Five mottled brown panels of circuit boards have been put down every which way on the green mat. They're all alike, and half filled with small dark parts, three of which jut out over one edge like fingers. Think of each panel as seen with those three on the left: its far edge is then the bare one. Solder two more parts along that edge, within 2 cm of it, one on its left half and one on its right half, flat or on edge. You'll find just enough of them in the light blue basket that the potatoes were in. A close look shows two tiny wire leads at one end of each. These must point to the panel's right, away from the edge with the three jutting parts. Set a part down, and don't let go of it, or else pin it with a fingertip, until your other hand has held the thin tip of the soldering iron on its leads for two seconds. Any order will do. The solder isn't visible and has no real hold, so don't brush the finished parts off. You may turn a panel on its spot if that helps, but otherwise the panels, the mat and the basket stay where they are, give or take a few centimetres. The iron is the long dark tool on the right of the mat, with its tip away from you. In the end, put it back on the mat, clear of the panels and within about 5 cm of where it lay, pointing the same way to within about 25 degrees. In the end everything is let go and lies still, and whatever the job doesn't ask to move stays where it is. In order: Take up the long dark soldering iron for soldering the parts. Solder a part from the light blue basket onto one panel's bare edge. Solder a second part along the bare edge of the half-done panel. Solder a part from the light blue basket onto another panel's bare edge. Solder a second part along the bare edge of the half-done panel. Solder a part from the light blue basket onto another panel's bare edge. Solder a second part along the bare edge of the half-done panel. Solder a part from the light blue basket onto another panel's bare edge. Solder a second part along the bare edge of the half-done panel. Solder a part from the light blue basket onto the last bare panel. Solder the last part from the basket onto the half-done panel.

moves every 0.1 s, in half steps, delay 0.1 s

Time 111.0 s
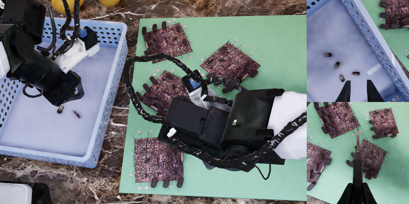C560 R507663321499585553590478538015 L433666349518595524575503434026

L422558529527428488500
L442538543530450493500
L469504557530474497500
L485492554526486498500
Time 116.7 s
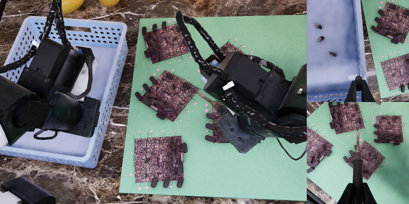C560 R514658324478589540577491563015 L446660330510592537596501472009

R444510479474396524490 L557498435496448502500
R431512472470394525490 L559508439498448502500
R426514474472400523490 L554528447500450502500
R431514472472408523490 L550544456502454500500
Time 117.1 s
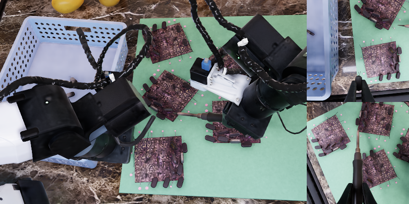C560 R510661325460591513543507590015 L459663316502595532599503484009

R445518469475426518490 L534554475506464495500
R457522468477440516490 L523562492507472493500
R471522468483458512490 L508562503508480495500
R479520472487472509490 L503558510508488497500
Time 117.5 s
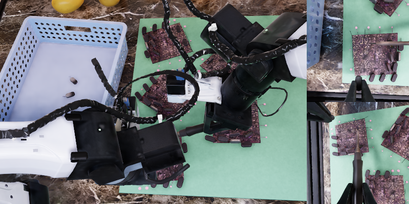C560 R502665323455589488510518598015 L465673310498595531600503498009

R486512477491484509490 L505536512508492495500
R488508483493490509490 L503520512508496497500
R489504485493494509490 L503506510506498499500
R491504487493496507490 L497502508506498501500
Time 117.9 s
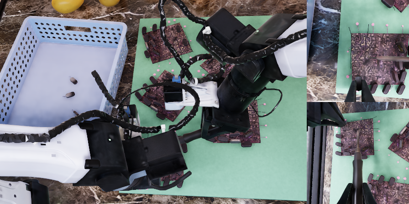C560 R501666322455588483503520598015 L466679310499595532600500502009

R491506487493496507490 L491502507505498506500
R493506487493496507490 L487502507505498506500
R493506487493496507490 L486502505505500508500
R495506488492496505490 L484502505505500508500
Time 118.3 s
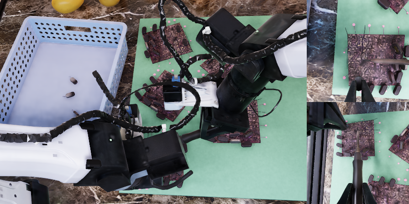C560 R500666322454587482502521598015 L467679311501595532600499502009

R499508490494498503490 L486500505503500506500
R501506492 L488500503503500506500
R502504496 L490500501
L492500501
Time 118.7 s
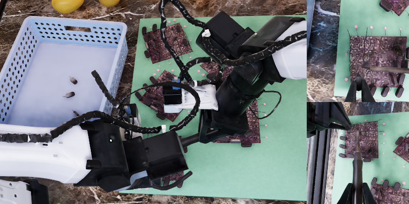C560 R499667320453586479500524597015 L466679311499594534600500502009

L496500500
hold
hold
hold
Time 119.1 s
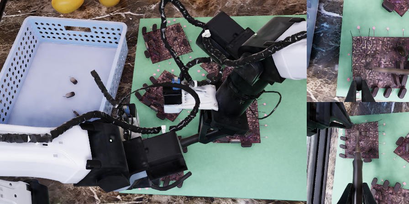C560 R499667320452585479500524597015 L465679311498594534600502502009

hold
L500502500
L500504498
R500502500 L500512498
R498502498 L502518498
R498504496 L504520500
R495506494 L508518501
R496506496 L510512501
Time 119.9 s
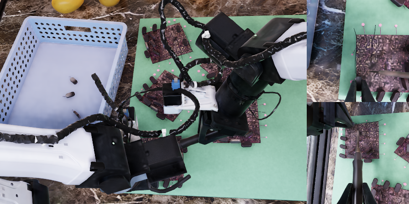C560 R499668320452585479500524597015 L464682311495594533600504502009

R496504496 L510510499
R496504500 L508506499
R498504500500500500490 L506506497
L504506498
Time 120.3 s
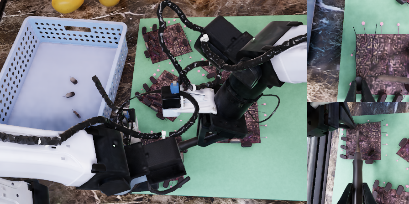C560 R499668319452585479499523597015 L464683311496594534600504502009

L504506498
L504506498
L506506497
L506506497
L504506498
L502506498
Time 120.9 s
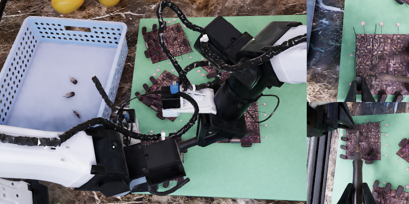C560 R499668319452585479499523597015 L464683311496594535600504502009

L502506498
L502506498
L502506498
L502506498
L504506498
L504506496
R504492504 L502494500
R507486507 L500484504
R513478513 L500474504
R515468517 L502468502
R512468517 L512470499
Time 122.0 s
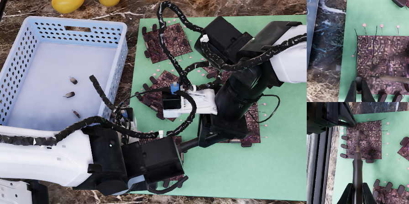C560 R499668319453586478499524597015 L463682311496594535600503502009

R507472511 L522474498
R500486500 L522488498
R494496495 L516500499
R492498495 L512506499
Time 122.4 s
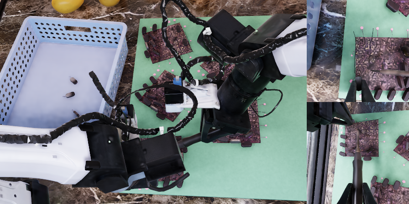C560 R500667320453586478499524597015 L464680312496594535600503502009

R492502495 L514506499
R494500495 L514502499
R496498498 L510500497
R498496500 L508500497
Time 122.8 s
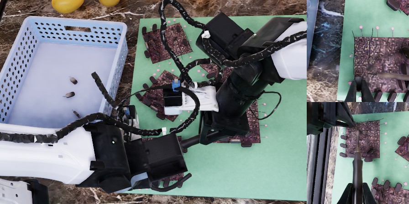C560 R500668320453586478499524597015 L465681312496594535600503502009

R498496500 L508500497
R498496500 L508500497
R500496500 L506500497
R500496500 L506500497
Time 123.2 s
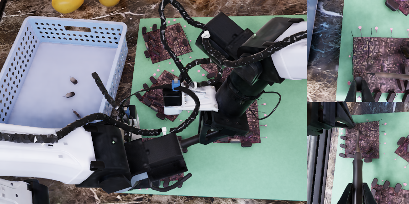C560 R499668320453586479499524597015 L465681312497594535600502502009

R500496500 L504500498
R500496500 L504500498
R500496500
R500496500
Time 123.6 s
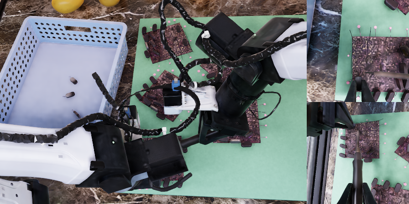C560 R499668320453586479499524597015 L465681312497594534600502502009

hold
R500496500
hold
L502500500
R498498498 L502504502
R498500498 L502508502
R496502496 L502510502
R496504496 L500512500
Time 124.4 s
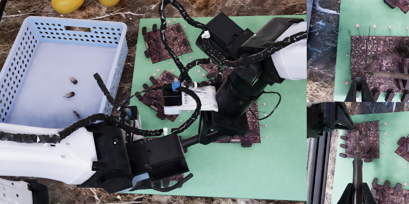C560 R499668320453586479499524597015 L466682312498594534600502502009

R494504497 L496512500
R494502497 L492512499
R494502499 L488512497
R496502498 L488510497
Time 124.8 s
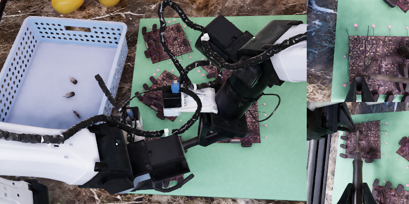C560 R499668319453586479499524597015 L466683312498594534600501502009

L490508497
L490508497
L490506497
L490506497
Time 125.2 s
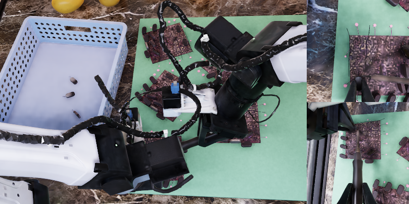C560 R499668319453585479499524597015 L466683312498594534600501502009

L490506497
L490506497
L490506497
L492506499
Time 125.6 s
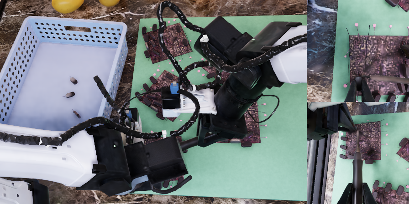C560 R499669319452585479499524597015 L466684312499594535600500502009

L492506499
L492506497
L492506497
L492506497
L492506497
R500502500 L494504499
R500504500 L496504498498500500500
R498508498 L496504498
R498512498 L496504498
R498512498 L496504498
R498510500 L498504498
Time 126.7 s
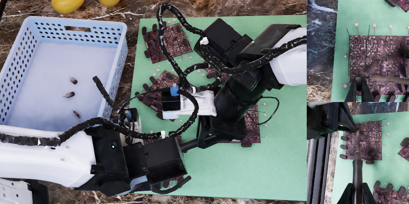C560 R499669319452585479499524597015 L466684312500594535600499502009

R498508502 L498504498
R498506502 L498504498
R500506502 L498504498
R500506500 L498504498
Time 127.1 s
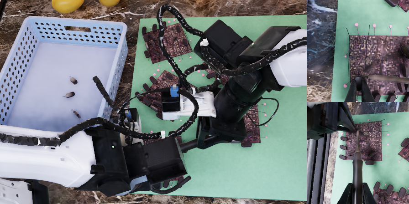C560 R498670319452585479499523597015 L466684312500594535600499502009

R502506500 L498504498
R502506500 L498504498
R502506500 L498504498
R500506500 L498504496
R500504500 L498504496
R500504500 L498504498
R502504500 L498504498
R502504500 L498504498
L498504498
L498504498
L498504498
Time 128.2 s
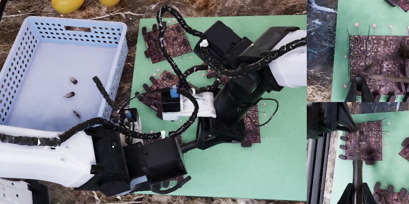C560 R498670319452585479499523597015 L466684312500594535600499502009

L498502498
L498502498
L498504498
L498504498
L498502498
L498502498
L498502498
L498502498
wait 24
R502494502 L506496501500498500509
R506486503502502502490 L514490503500498498509
R518472504 L516484505502498496512
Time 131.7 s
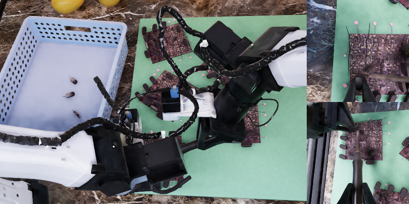C560 R499670318453585479499524597015 L466684311500594534600500501014

R529458506506500503490 L514480505503498494507
R537450507506500505490 L517472507505498490507
R537450507506498505490 L519466508507498485500
R528464502504496504490 L523458510508498481500
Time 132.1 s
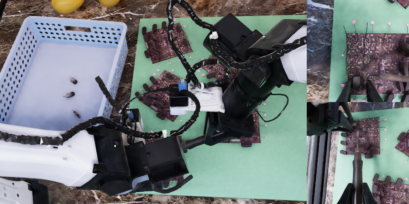C560 R503667320452586480501523597015 L467684311501594533600499501025

R520476496 L525452514510498479500
R508480495502496504490 L505436534511488485500
R502480498504496504490 L485418554513480491500
R498478500505498506490 L452384594516466497500
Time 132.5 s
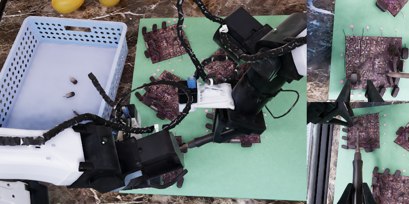C560 R506665319453586479500523597015 L467679313505594534600493505026

R498480502505498506490 L430356622518460500500
R496480502505498506490 L406364643519456508500
R496482502505498506490 L390386644517458517500
R496486502 L382432643514460523500
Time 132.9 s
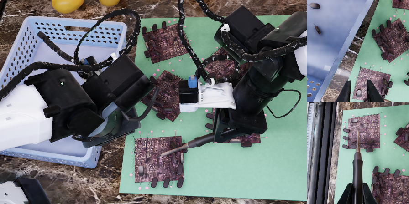C560 R506664319453586480500522597015 L455662332497592538594490532026

R496492502 L382462645514460525500
R496494502 L388502648516460523500
R496496502 L399522657522460520500
R496496502 L424544645526468518500
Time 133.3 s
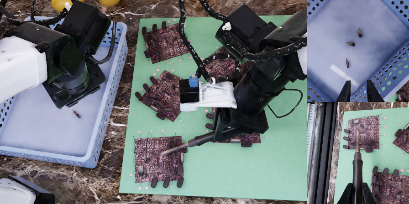C560 R506663319452586481499522598015 L435664350476592530582503556026

R496496502 L445552631529474516500
R496496500 L471540603531484509500
L487530577531492507500
L493506557529496506500
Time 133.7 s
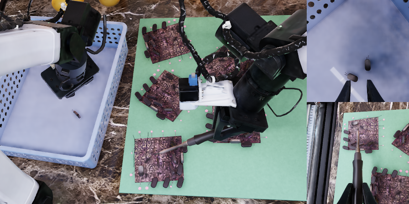C560 R506663319452585481499521598015 L426679362467591526574508567026

L496492547525496506500
L496478543523496506500
L493474539521496506500
L493474533517496509500
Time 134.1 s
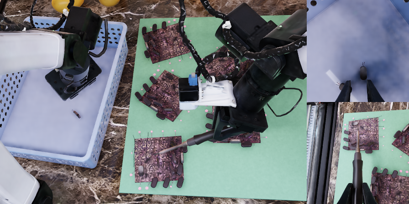C560 R506662319451585481499521598015 L427682365468590530574504567026

L492474529515496509500
L492474527515496509500
L492474527515496509500
L494476525515498507500
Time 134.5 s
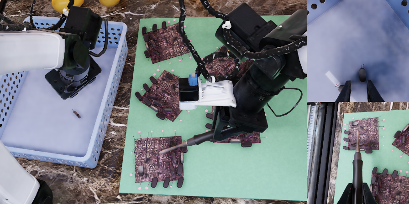C560 R506662319451585481499521598015 L426682365466589531574504568026

L498478520512498503500
L502482518508498501500
L503484512506500499500
L503488510
